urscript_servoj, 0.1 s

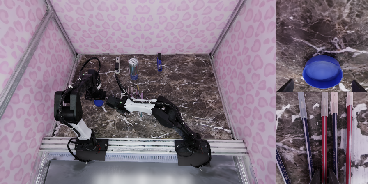R joints 67 131 99 -44 27 61, 262 111 14, 49 1 -87, 3 -100 1, 12. L joints 0 98 64 -55 0 0, 292 302 43, -1 1 -100, -1 -100 -1, 86. Camera -163 -3 963, 49 3 -87, 2 -100 -2
servoj([1.1620, 2.2902, 1.7317, -0.7719, 0.4627, 1.0686]) # right
rq_move(223) # right
servoj([-0.0042, 1.7113, 1.1084, -0.9658, 0.0001, 0.0055]) # left
rq_move(16) # left

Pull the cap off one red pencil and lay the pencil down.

servoj([1.1629, 2.3013, 1.7284, -0.7771, 0.4675, 1.0785]) # right
rq_move(255) # right
servoj([-0.0052, 1.7137, 1.1075, -0.9686, 0.0035, 0.0046]) # left
rq_move(15) # left
